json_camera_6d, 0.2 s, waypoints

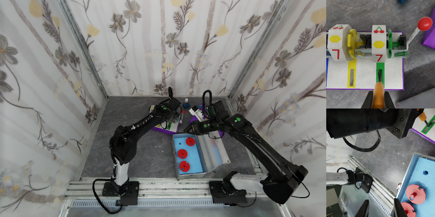R 127 117 687, -74 31 60, 66 16 73, 32. L 43 62 889, 14 15 98, 96 24 -17, 15. Camera 901, 1 -63 -77
{"right": {"position": [0.127, 0.117, 0.687], "rotation": [-0.129, -0.939, 0.320, 0.665, 0.158, 0.730], "gripper": 0.032}, "left": {"position": [0.043, 0.062, 0.889], "rotation": [0.260, -0.960, 0.107, 0.955, 0.239, -0.173], "gripper": 0.015}}

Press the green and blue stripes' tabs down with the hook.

{"right": {"position": [0.127, 0.117, 0.687], "rotation": [-0.129, -0.939, 0.319, 0.665, 0.157, 0.731], "gripper": 0.032}, "left": {"position": [0.046, 0.065, 0.896], "rotation": [0.270, -0.956, 0.116, 0.953, 0.248, -0.173], "gripper": 0.000}}
